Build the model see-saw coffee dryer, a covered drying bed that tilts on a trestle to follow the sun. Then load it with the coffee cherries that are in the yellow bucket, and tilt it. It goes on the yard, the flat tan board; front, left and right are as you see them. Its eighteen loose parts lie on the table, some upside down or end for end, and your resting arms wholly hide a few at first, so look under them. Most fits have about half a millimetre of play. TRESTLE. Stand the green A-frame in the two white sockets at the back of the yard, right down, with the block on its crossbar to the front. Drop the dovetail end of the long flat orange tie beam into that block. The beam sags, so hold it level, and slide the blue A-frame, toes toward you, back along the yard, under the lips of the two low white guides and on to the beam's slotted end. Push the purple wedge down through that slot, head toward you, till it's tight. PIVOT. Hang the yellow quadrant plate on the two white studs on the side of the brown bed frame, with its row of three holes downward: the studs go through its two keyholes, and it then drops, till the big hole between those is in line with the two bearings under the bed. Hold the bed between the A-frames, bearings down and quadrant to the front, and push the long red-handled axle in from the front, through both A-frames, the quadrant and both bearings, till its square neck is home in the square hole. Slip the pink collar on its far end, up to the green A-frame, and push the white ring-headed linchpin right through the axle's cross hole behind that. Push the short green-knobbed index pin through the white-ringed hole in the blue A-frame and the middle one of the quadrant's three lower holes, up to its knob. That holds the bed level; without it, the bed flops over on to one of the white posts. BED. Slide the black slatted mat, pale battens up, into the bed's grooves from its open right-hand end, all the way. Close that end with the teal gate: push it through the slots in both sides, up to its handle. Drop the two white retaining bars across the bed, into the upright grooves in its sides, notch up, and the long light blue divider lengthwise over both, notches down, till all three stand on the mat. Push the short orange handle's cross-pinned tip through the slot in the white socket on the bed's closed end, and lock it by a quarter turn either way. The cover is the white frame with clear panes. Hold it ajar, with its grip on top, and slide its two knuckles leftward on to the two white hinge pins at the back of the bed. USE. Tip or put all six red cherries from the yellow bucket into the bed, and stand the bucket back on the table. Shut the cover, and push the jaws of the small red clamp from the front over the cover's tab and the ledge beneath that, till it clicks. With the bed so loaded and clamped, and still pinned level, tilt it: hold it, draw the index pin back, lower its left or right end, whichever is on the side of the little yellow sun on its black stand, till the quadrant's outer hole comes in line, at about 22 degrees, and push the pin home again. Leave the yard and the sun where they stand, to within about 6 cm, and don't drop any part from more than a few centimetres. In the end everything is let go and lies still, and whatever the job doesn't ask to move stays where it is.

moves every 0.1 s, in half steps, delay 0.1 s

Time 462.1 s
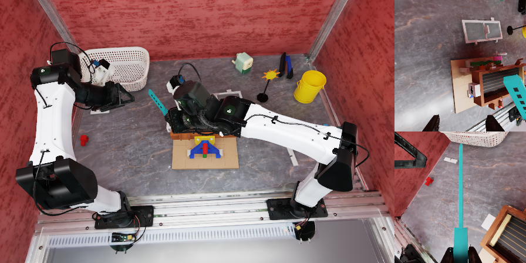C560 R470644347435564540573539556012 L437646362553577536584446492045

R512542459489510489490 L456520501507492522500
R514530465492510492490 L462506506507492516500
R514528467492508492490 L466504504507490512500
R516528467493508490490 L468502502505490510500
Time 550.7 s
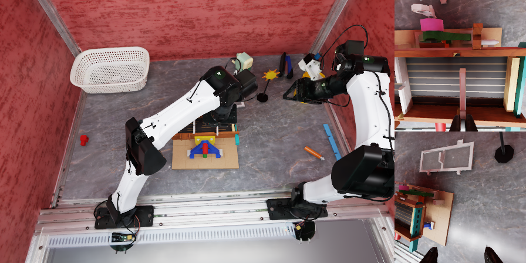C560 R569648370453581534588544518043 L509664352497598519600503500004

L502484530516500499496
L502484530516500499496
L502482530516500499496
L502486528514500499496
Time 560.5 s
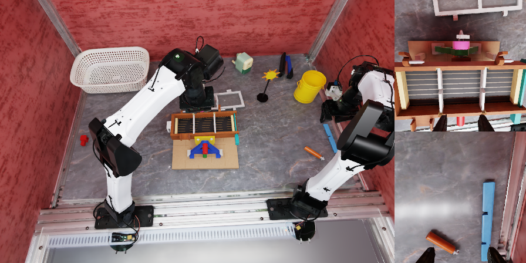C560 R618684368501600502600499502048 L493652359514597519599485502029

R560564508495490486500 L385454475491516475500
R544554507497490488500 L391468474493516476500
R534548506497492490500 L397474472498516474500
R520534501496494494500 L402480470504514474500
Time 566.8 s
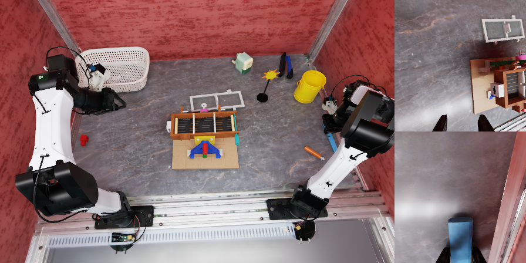C560 R629706369508600499599492508018 L430649362542581540590457493029

hold
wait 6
R500490500 L510484499500502500506
R500482498 L520468495500506500506
R498476498 L554456503498516494500
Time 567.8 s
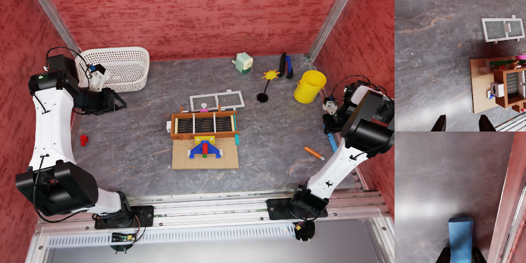C560 R629706369508600499599492508019 L431649361543582539590456493033

R498468498 L587448511501528488500
R500462500 L625454523497536476500
R500454502 L646458531494540464500
R500446504500500498490 L656456535491538453500
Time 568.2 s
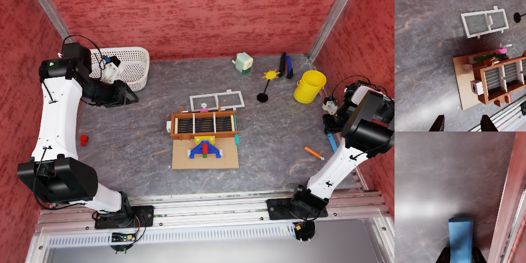C560 R629706369507600499599493508019 L444644364552580530586452481035

R500442506 L658452537489534449500
R490436507502494496490 L656448531487528447500
R481432509502488496490 L653446527485526449500
R463422514504476496490 L647452523483520453500
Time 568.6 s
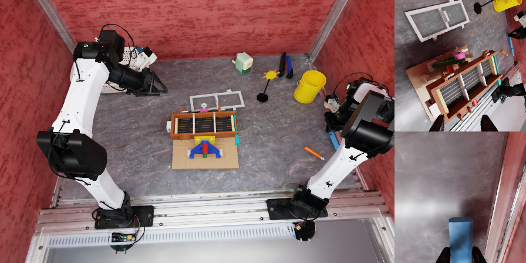C560 R629703369507600499599493509019 L468641370571570512570434471035

R449414521506468494490 L643458524483516457500
R432410524506458494490 L629476518486510467500
R424410524506452496490 L619488517490506473500
R415408521506446496490 L599496514493502480500
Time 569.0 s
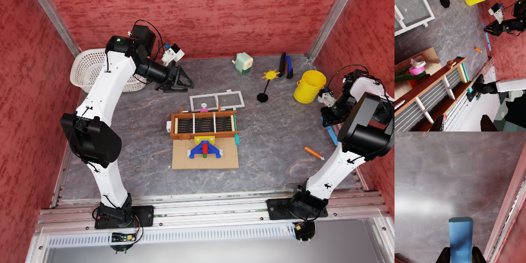C560 R621695372508600502597491524019 L490640372581559499556422473035

R407408519508442496490 L587504515497500484500
R391404514510432497490 L569512514497500488500
R381400511512426497490 L559516514499500490500
R374400505512420497490 L539506512502500492500
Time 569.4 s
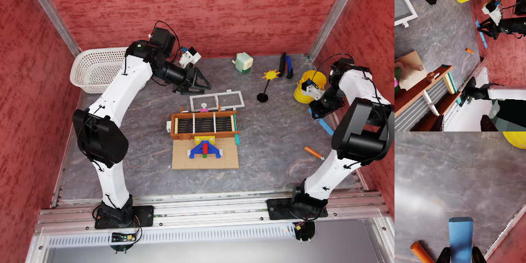C560 R607685376508599509584489553019 L502643372583555495552418476035

R370402498514418497490 L523498511504500494500
R366406488514416497490 L513492513504500494500
R365406482516414497490 L509492511504500494500
R363408476518412499490 L507492510504500494500
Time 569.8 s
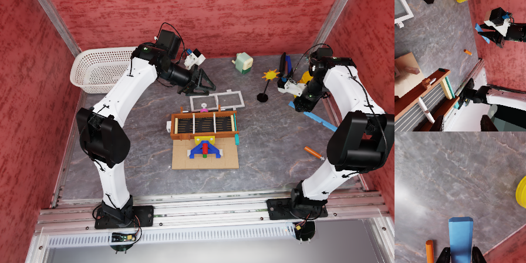C560 R586673377503598517554484582019 L505644373584554495552417478035

R365408472520412499490 L508490508506500494500
R366412464524414501490 L506492506504502496500
R364412458524414503490 L504494502
R362412454528414506490 L504496500
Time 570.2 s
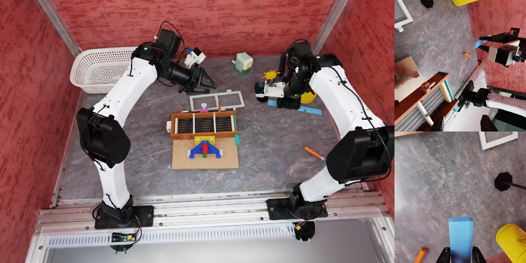C560 R564663374493596525512476596018 L506644374585553496551417477035

R363410452530414508490 L504492498
R361412450531416510490 L502490498
R359410448533418512490 L502490498
R355410451537422516490 L502494498
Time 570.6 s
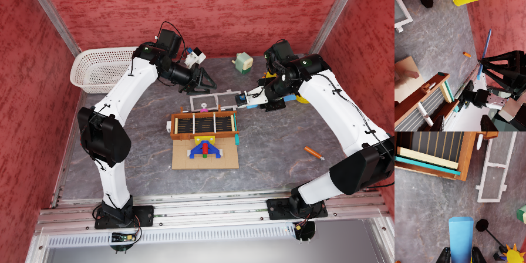C560 R541654367477593530470464589018 L506644374585553496551417477035

R353410453539428520490
R360418464537438524490
R368424470535448526490
R389452485529462526490
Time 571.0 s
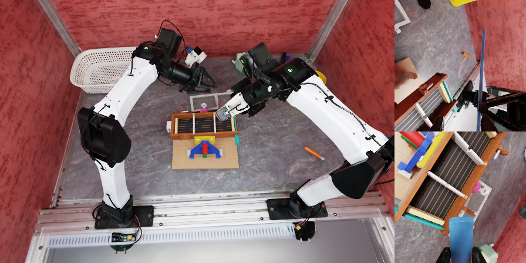C560 R519646359458586530444450566018 L506643374585552496550417476035

R404480494525472523490
R434506502517484517490
R458524504511490511490
R474506504507496510490
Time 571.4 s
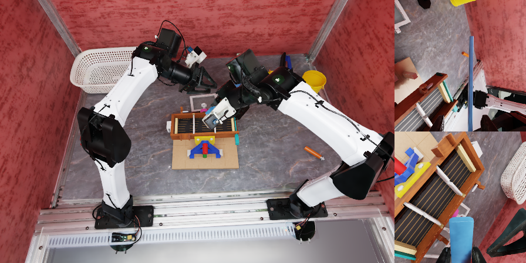C560 R507647358447579530439440552018 L506643374585552496550417476035

R480488503507498510490
R484476501508498508490
R488478497506498506490
R490482495504498506490
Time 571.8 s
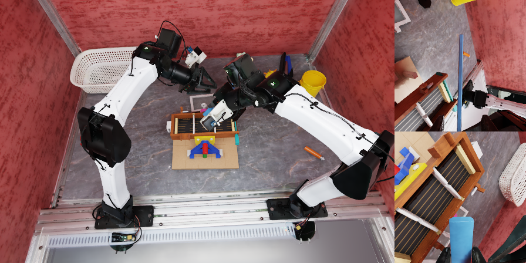C560 R505649359446578531440438550018 L506643374585552496550417476035

R490482495504498506490
R492484496504498504490
R494486496
R498486496
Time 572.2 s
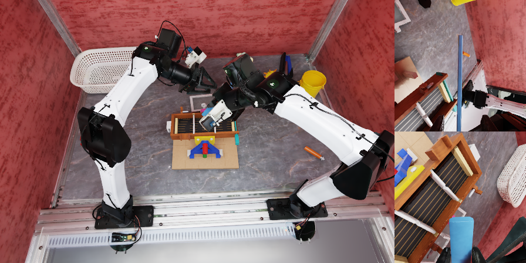C560 R504648358445577531440437549018 L506643374585552496550417476035

R500486500
R502486500
R502488500
R502488500
R502492502
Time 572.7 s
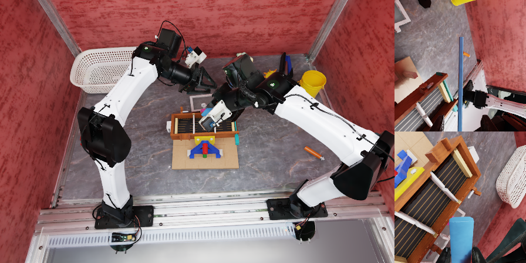C560 R504647358444577531440436548018 L506643374585552496550417476035

R500496502
hold
hold
R502504500
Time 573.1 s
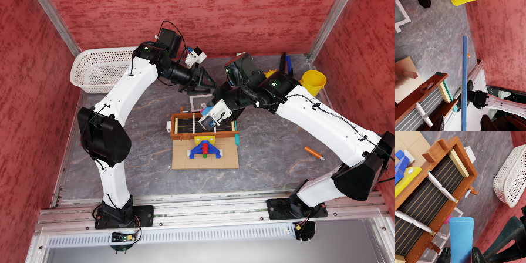C560 R504646358443576532441435548018 L506643374585552496550417476035

R502504500
R502504500
hold
R502504500
R502504500
R502504500
hold
L512506497
L522512493
L524514493502500500500
L524518497
L518516503
L514514507
